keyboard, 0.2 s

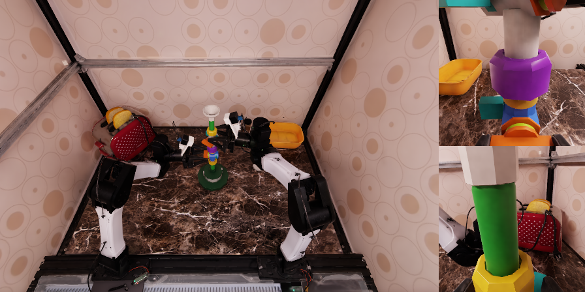R -20 565 530, -98 -1 20, 20 6 98, 53. L -60 691 528, 100 1 3, 3 -1 -100, 46. Camera 878, 1 77 64, 100 -1 0

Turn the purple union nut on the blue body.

R> d2 s1 L> x11
